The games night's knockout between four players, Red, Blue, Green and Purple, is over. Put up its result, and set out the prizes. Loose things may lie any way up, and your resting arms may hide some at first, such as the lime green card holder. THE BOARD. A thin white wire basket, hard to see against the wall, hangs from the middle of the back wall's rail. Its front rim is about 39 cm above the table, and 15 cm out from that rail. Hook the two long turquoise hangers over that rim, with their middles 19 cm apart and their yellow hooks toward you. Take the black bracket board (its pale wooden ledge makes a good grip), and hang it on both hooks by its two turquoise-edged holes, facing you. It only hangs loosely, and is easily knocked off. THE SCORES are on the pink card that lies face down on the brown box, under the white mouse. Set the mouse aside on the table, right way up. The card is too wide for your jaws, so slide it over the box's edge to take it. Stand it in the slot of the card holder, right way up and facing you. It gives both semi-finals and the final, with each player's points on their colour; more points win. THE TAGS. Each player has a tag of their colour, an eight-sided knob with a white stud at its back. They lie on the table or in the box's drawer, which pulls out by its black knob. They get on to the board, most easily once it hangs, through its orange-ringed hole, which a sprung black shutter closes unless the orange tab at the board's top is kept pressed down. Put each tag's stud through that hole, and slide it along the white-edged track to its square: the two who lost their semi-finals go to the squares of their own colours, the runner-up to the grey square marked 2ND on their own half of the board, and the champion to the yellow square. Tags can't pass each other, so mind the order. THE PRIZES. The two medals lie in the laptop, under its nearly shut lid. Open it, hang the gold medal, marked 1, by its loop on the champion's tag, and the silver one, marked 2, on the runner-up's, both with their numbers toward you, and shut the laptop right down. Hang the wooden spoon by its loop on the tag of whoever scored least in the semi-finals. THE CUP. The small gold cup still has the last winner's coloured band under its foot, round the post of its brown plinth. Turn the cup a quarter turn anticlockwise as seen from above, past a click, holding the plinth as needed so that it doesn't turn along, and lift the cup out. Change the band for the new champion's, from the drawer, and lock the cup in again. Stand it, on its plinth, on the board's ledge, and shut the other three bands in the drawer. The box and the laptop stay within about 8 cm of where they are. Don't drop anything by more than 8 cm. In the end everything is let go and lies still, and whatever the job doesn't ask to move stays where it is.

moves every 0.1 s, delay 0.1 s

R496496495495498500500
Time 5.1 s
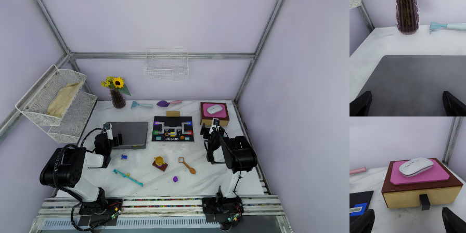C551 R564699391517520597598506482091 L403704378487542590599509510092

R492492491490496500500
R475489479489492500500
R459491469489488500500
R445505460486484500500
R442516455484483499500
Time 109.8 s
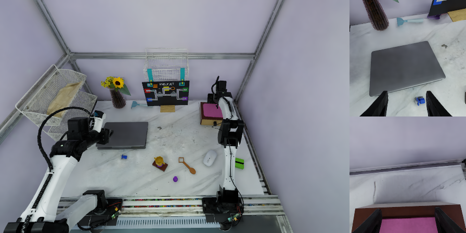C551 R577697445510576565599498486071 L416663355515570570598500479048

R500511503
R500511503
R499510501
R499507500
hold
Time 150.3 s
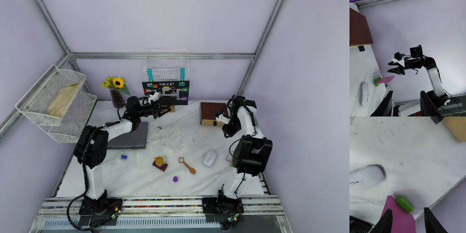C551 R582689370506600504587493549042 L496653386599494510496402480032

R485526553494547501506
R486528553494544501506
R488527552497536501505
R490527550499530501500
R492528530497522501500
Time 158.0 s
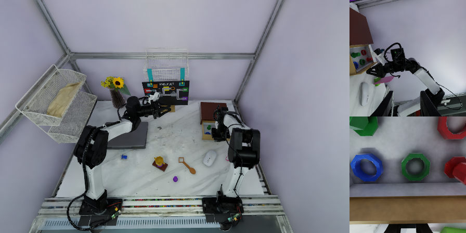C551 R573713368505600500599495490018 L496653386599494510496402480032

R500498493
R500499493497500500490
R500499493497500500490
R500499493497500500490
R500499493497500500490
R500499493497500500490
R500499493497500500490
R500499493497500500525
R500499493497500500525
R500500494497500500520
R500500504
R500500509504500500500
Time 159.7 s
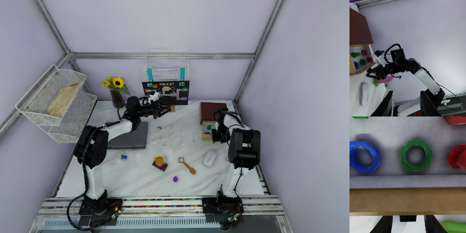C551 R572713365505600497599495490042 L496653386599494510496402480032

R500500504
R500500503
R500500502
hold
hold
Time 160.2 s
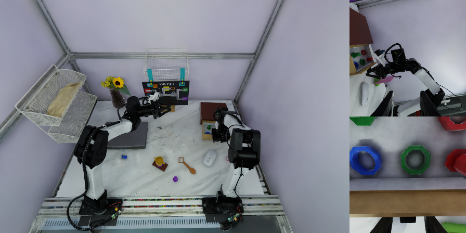C551 R572713366505600498599495490042 L496653386599494510496402480032

hold
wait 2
R500488495498503500500 L486499504508495504495
R500475491497506500500 L473497508517490508495
R501467490497522500500 L456495510526485515493
R502465489497536500500 L442489512534481520495
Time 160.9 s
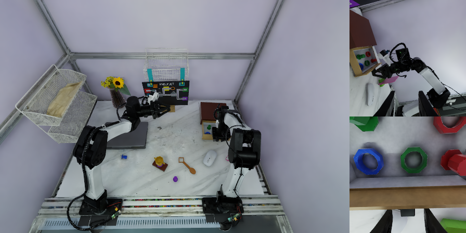C551 R572708366505600497599495484042 L492655388599499514503404471026

R506469494498545500500 L434481512538480523493
R510472500500549500500 L433480510537481525495
R514479506500551500500 L434485509534483528493
R518488508499552501500 L434489509532484530495
R519498509497553501500 L434486510530486532493
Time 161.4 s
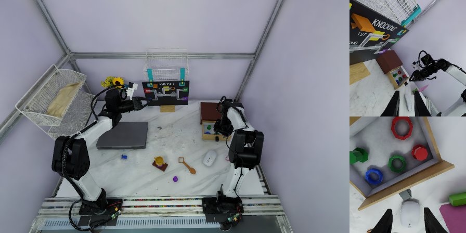C551 R575698370503600499575497434042 L466646394590514541538432438015

R518505509496553502500 L433479509530488533495
R517506510496552502500 L435472507529490533495
R517505511497552502500 L436469505527491533500
R518505514499550501500 L445471504522493530500
R518506516500547501500 L452475502518494527500
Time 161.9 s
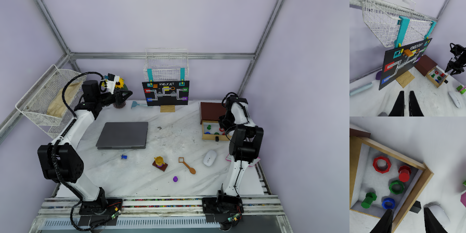C551 R580699377500600497523497403042 L439634401574526562567477429005

R515511511499538501495 L463481502513495521495
R513515506497530501495 L469488504509496516495
R508513499496520501500 L480498504504497510500
R505508498497512501500 L488504503500498505500
R503503497499506500500 L494507501498499502500
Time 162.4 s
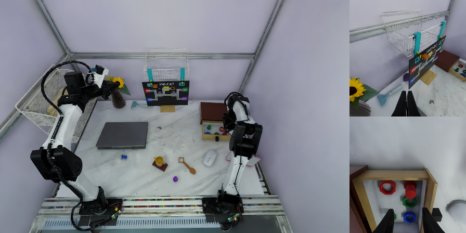C551 R583703380498600496489496401037 L429626402566529569572501431000

R503501497499504500500 L496505501
R503501497 L496503501
R503501497 L496502501
R503501497 L496502501
R502500497 L497500501
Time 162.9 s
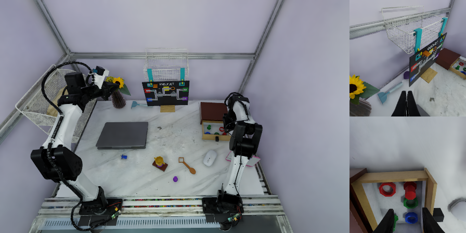C551 R584703380498600496486496401037 L428628402566531569572500431000

R501501497 L498499500
R500501498
R500500498
R500501498
hold
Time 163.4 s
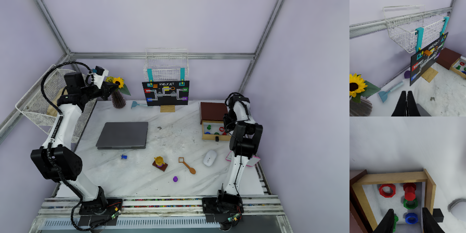C551 R584703380498600496485496401037 L428628402565531569572500431000

hold
R500509499500498500500
R500516499500497500500
R501522499500496500500
R501516501501496500500
R501514504502496500494
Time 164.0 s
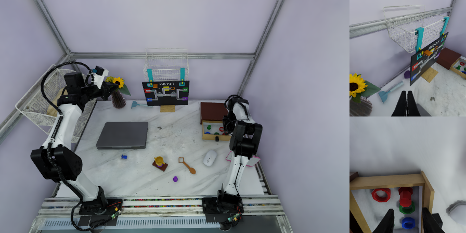C551 R584707378497600494486493401037 L428628402565531569572500431000

R501513505502496499494
R501515503501496500500
R501515502501496500500
R501515502501496500500
R500515502500497500500
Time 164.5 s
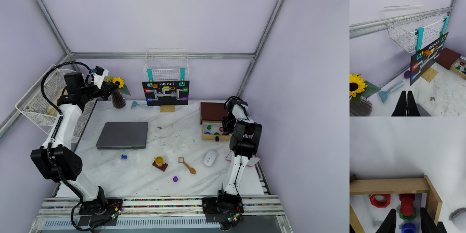C551 R584711379498600495489494401032 L428628402565531569572500431000

R500514503501497500500
R500512502
R500509501
R500506502
R500505502
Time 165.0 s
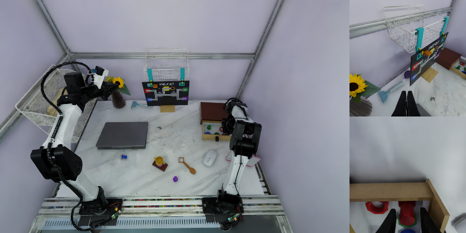C551 R584713379498600495490495401032 L428628402565531569572500431000

R500505501
R500505501
R500504501
R500503501
R500502500
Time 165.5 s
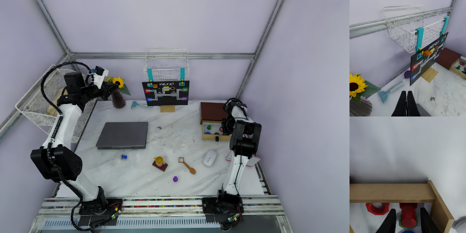C551 R584714380498600496491496400032 L428628402565531569572500431000

R500502499
hold
hold
R499500500499500500468
R499500500499500500468
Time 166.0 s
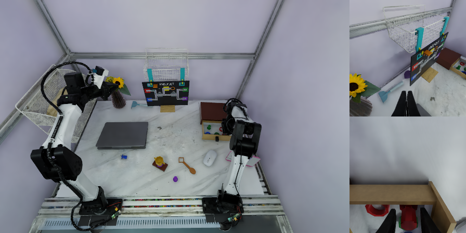C551 R584714379498600496492495400017 L428628402565531569572500431000

R499500500500500500484
R499500500500500500484
R499500500500500500484
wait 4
R500494499499500500490
R500489499498500500490
R499483497497500501490
R499477497497500500490
R499473497
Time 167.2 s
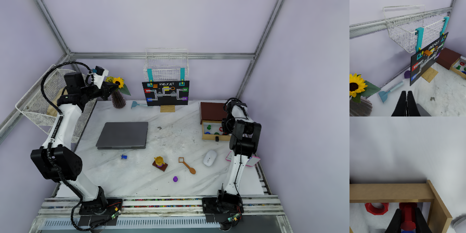C551 R584712379498600493492493401017 L428628402565531569572500431000

R499471497497500500490
R499470497497501501490
R498468497497501501490
R501467509502497498490
R504465521507494495490
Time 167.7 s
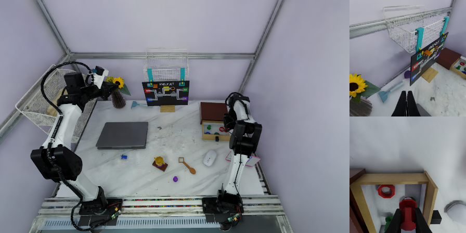C551 R585701381498600493492493401017 L428628402565531569572500431000

R498460525514485488490
R491456522518476483490
R478449518521469478490
R471435519527465474490
R466426522532464471490
